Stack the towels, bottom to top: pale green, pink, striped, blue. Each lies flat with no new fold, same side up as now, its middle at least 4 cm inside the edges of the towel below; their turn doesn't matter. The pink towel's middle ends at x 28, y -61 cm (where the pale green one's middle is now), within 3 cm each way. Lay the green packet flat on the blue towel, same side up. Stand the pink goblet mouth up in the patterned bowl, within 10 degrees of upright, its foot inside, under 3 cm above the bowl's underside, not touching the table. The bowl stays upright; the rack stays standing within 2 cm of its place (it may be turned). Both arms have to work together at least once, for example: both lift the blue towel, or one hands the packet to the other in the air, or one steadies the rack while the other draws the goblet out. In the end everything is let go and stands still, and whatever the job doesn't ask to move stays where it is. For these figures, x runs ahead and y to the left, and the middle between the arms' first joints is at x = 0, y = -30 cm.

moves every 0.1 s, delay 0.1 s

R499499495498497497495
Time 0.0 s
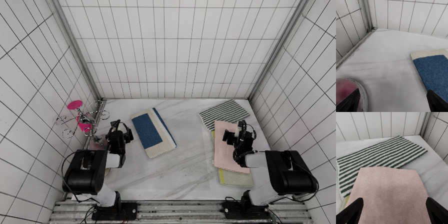C549 R599698384517541590598498482092 L429696383475537589596495529091

R497497490496494494495
R494494478490486488486
R491492467485479482488
R489495458480474477481
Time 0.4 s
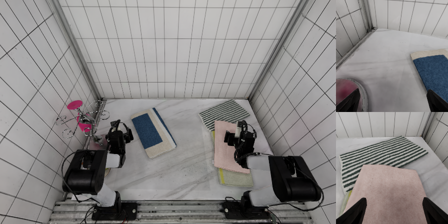C549 R598693380513542590599489490076 L429696383475537589596495529091

R486504452475471474487
R484514449471469473481
R485517448470468472488
R485516448471468472487
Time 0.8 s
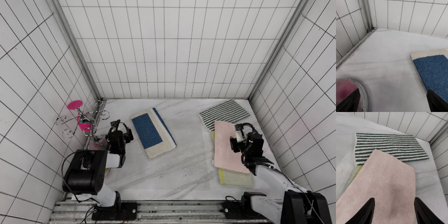C549 R595690369504553585593468516054 L429696383475537589596495529091

R485516447471468473492
R486519445471468473493
R486520445472468473500
R485523444472467473495
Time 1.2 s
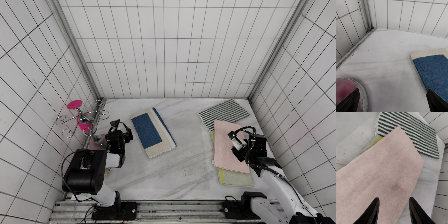C549 R591693354499573568570452553042 L429696383475537589596495529091

R489523444473468472500
R493521446475470472495
R496518449477472473500
R499513459482479478500
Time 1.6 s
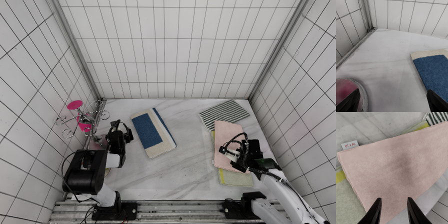C549 R587699341499586552540453579036 L429696383475537589596495529091

R503508468486485483500
R506503480491492488500
R506500487495496493500
R504498492497498495500
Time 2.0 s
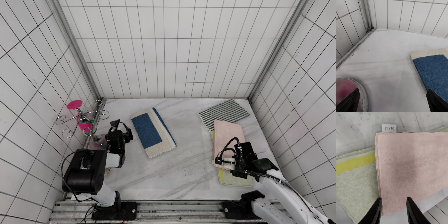C549 R586702333505591541520458589036 L429696383475537589596495529091

R503497494498498497500
R502497495498498498500
R502497495498498498500
R501497496
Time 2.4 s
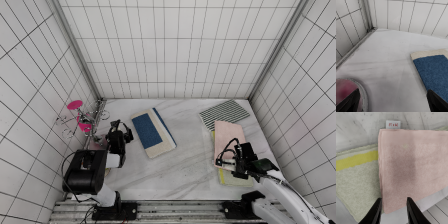C549 R586702333507591541518459589036 L429696383475537589596495529091

R501498497
hold
hold
hold
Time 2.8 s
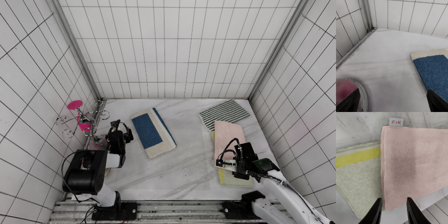C549 R587702332507592539517460590036 L429696383475537589596495529091

hold
hold
R500510502
R500519503500501500500
R500528503
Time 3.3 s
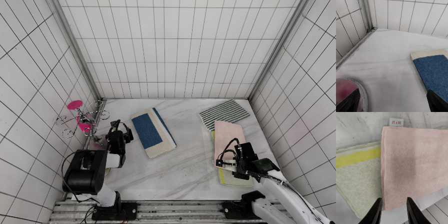C549 R587702332507591540516459590036 L429696383475537589596495529091

R500531502
R500529503
R500524504
R499520504
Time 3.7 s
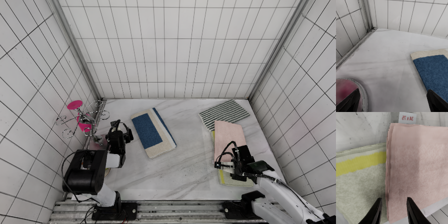C549 R587710332508592539516460590036 L429696383475537589596495529091

R500518503
R500515502
R500513500
R501511498500501501464
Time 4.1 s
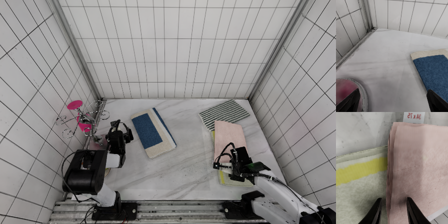C549 R587714333508591540516459590036 L429696383475537589596495529091

R501510496499501500464
R501510494497501500486
R502511493497501500492
R501510493497501500492
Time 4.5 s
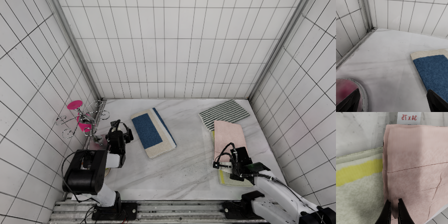C549 R587714334508590542517457589008 L429696383475537589596495529091

R501508494498501500492
R501508494
R501508494
R500498486492501502492
R498487479487501503492
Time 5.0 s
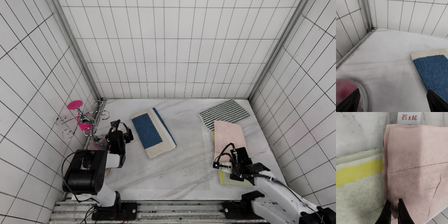C549 R587714334508590542517457589008 L429696383475537589596495529091

R496485468481501504492
R494487459476501505492
R494499456475502505492
R493508455475502505492
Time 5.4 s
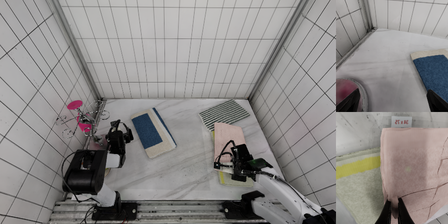C549 R586710329506595530517469594008 L429696383475537589596495529091

R494510464480501505492
R494509473485501504492
R495505482490502504492
R497503486493502503492
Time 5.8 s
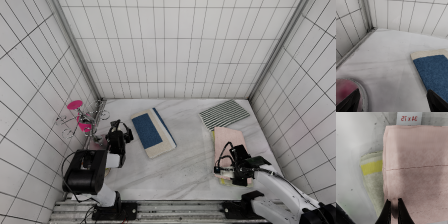C549 R585712321504599514517485597008 L429696383475537589596495529091

R497502487494501503492
R498502488495501502492
R498502488495501502492
R498502489495501502492
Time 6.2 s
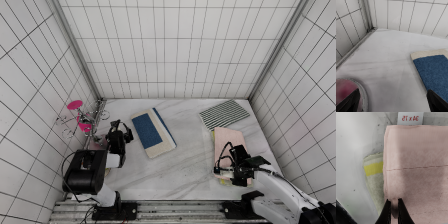C549 R584713320503599513518487597008 L429696383475537589596495529091

R498502490495501502492
R499501493497501501492
R500501495
R501501497
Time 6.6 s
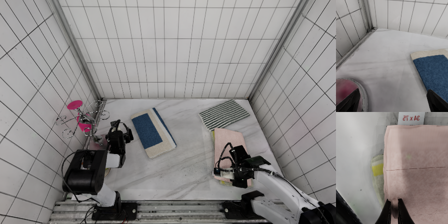C549 R584713318501600509519491598008 L429696383475537589596495529091

hold
hold
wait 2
R501500501500500500520
R501500501500500500520
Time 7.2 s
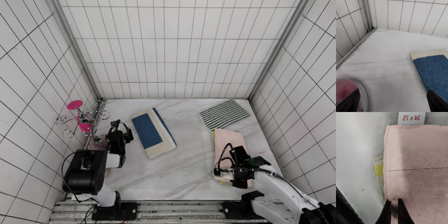C549 R584713317501600509519491598010 L429696383475537589596495529091

R500500501500500500516
R499499503
R499499503
R500499503
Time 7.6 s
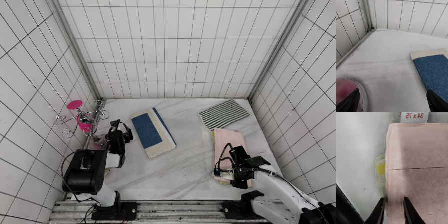C549 R584713317502600508519492598027 L429696383475537589596495529091

R500492503
R499486502
R499473502
R499462502
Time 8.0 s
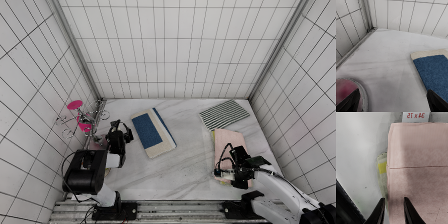C549 R584711317502600508519492598027 L429696383475537589596495529091

R495456523505505497505
R491456541506511494505
R487465561509516492505
R488476571511520490500
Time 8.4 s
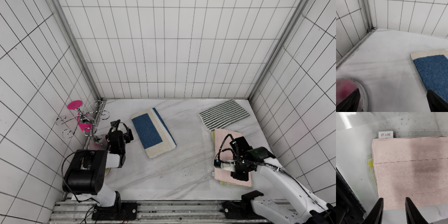C549 R581698325503599513523487597032 L429696383475537589596495529091

R488485577515522489500
R487486584519523489500
R485488589521524489500
R485490590522524489500
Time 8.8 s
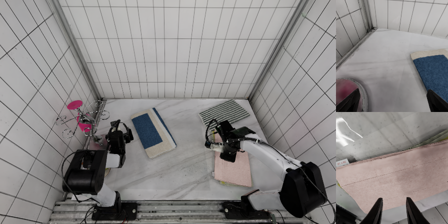C549 R576696347516597516538479590034 L429696383475537589596495529091

R485491589522524489500
R486492588521524488500
R487495585521524488500
R488498582520523488500
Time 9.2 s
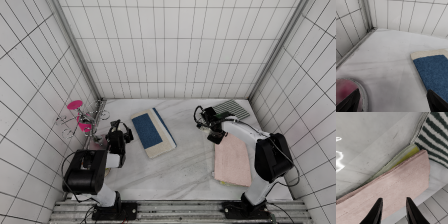C549 R569696374530592526553461575034 L429696383475537589596495529091

R490503574518522488500
R491506570517521487500
R492510563515520487500
R493513556514519487500
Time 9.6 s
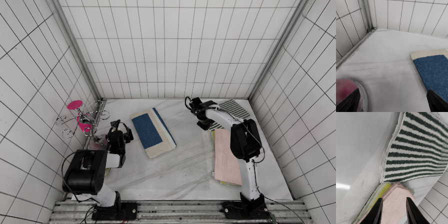C549 R564700399544584532563446556034 L429696383475537589596495529091

R497510540511515489500
R501506525508512490500
R504498508504507492500
R504494503503504493500
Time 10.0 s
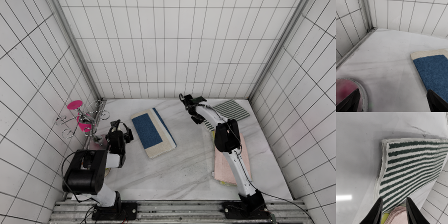C549 R561706414553578532567438540034 L429696383475537589596495529091

R505494498502502494500
R503495501503501495500
R501497502503501495500
R501497502503501495500
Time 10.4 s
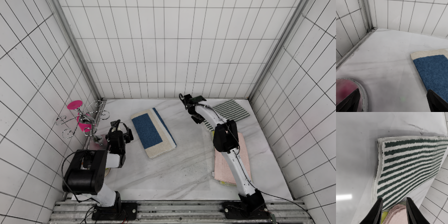C549 R561705413555578531567437540034 L429696383475537589596495529091

R501498502503500496500
R500499502502500497500
hold
hold
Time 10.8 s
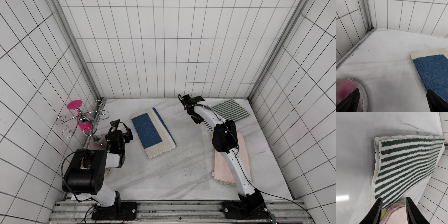C549 R562704413558574532564433538034 L429696383475537589596495529091

hold
hold
hold
hold
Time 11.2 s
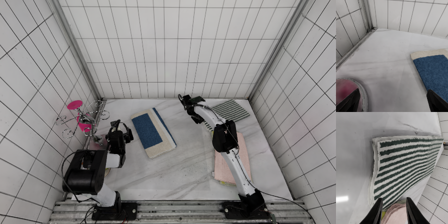C549 R562704413559574533564433538034 L429696383475537589596495529091

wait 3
R500507498497500506500
R500513496493499512500
R501519493490499517500
R501518492489498521500
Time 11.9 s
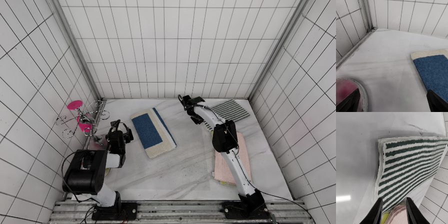C549 R561708413556577530566437540034 L429696383475537589596495529091

R502512495491499521500
R499504498494498521500
R495500502498498517500
R494505501499497512500
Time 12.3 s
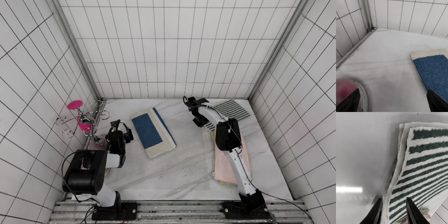C549 R563716410544588520575452545034 L429696383475537589596495529091

R494507501499497509500
R495511500500498507500
R494512500499498507500
R495513499498499507500
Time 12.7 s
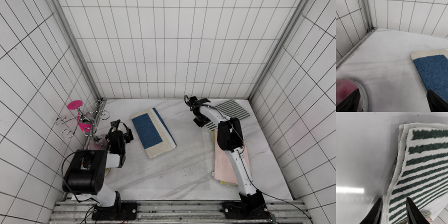C549 R563716410541589521576454546034 L429696383475537589596495529091

R495513499498499507466
R495513499498499507466
R497510499498499505486
R497512497496498505492
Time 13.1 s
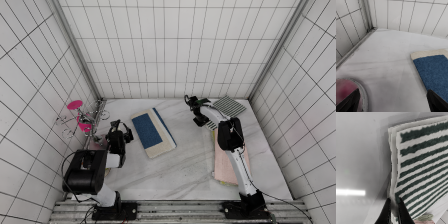C549 R563716411540589523577454544009 L429696383475537589596495529091

R497512496496498505492
R497511495496498504492
R497511495496498504492
R497512495496498504492
R503498499496498504492
R509485502496498504492
R517471508498497501492
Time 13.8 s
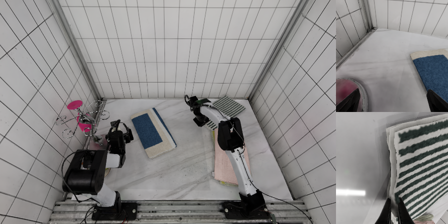C549 R563716411539590522578455545008 L429696383475537589596495529091

R523458512501496497492
R530450515505495489492
R537446517509494483492
R541440520511492480492
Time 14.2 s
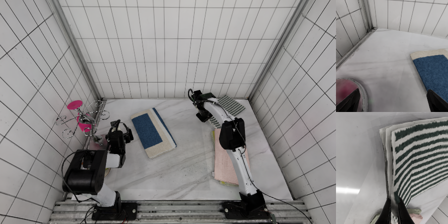C549 R566707414538589523576455547008 L429696383475537589596495529091

R545430523514491479492
R546419525514487482492
R543412523514484486492
R536408519512479490492
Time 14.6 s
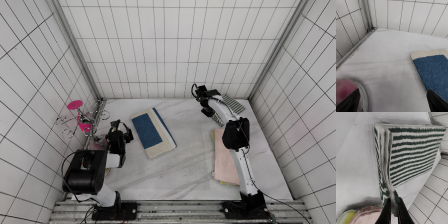C549 R576694420548580535562441551008 L429696383475537589596495529091

R532409515510476493492
R527412512509474495492
R522418509508472497492
R518423503507470498492
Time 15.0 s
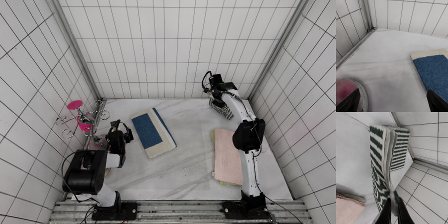C549 R587673424545575548547434559008 L429696383475537589596495529091

R517425499507470499492
R522429491506470501492
R526433485505470501492
R531439476504471502492
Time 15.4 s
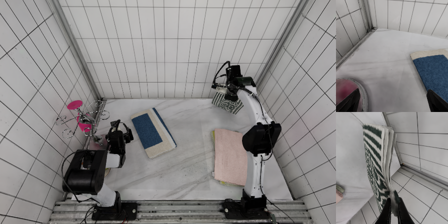C549 R596658423532575558531434569008 L429696383475537589596495529091

R533444468502472502492
R524452471502477502492
R514460476503481502492
R501469484504486501492
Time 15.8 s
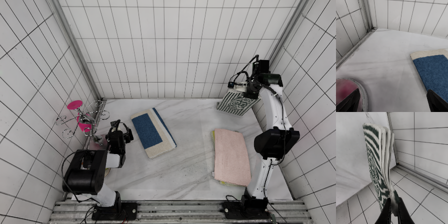C549 R610648416519577561519437575008 L429696383475537589596495529091

R492475489504489501492
R491474492506492501492
R493472494507495501492
R495471495508496501492
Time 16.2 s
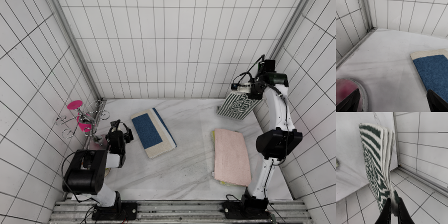C549 R610648414513580559514440579008 L429696383475537589596495529091

R496471495508497500492
R497472496508498500492
R498478498507498500492
R499488501504499500492
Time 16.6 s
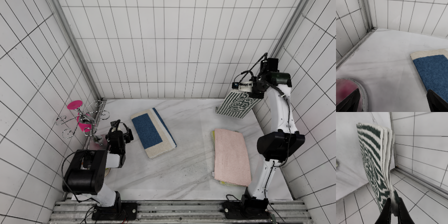C549 R609642412511577563512436576008 L429696383475537589596495529091

R500499504
R501505504
R502507504
R502508503
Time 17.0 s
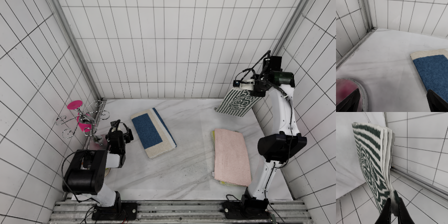C549 R608639412510574566511433574008 L429696383475537589596495529091

R501508503
R501508503
R501508503
R501507502
R501505501
